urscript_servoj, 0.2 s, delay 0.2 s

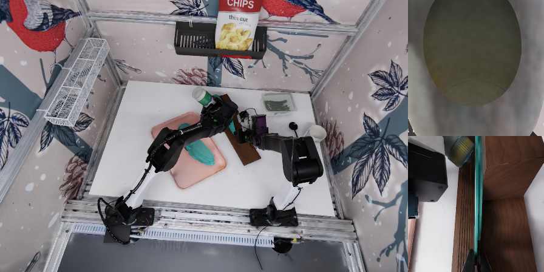R joints 10 103 48 6 -20 -1, 401 -170 38, 54 46 -71, 40 -88 -27, 2. L joints -46 140 114 -8 -59 109, 518 -31 141, 91 29 -30, -42 67 -61, 62. Camera -151 11 969, 50 -2 -87, 0 -100 2
servoj([0.1757, 1.7940, 0.8352, 0.1080, -0.3447, -0.0091]) # right
rq_move(249) # right
servoj([-0.8034, 2.4501, 1.9905, -0.1483, -1.0309, 1.8973]) # left
rq_move(91) # left

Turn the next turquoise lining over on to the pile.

servoj([0.1744, 1.7704, 0.8338, 0.1011, -0.3461, -0.0125]) # right
rq_move(252) # right
servoj([-0.8020, 2.4473, 1.9885, -0.1443, -1.0331, 1.8961]) # left
rq_move(198) # left
